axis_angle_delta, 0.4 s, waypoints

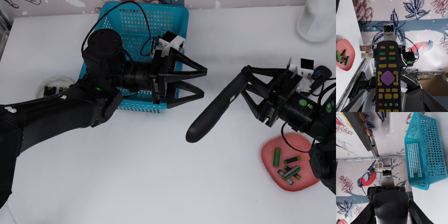R 346 -144 233, 63 77 -6, -7 -2 -100, 47. L 332 -48 244, -13 -99 -1, 1 -1 100, 71. Camera 10 -15 724, 47 4 -88, 3 -100 -3

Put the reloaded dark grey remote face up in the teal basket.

right position: -0.2 -0.1 1.0; rotation: 0.33 -0.94 0.08 3.1; gripper: 0.0
left position: -0.1 0.2 -0.6; rotation: 0.27 0.94 -0.21 1.3; gripper: 7.2
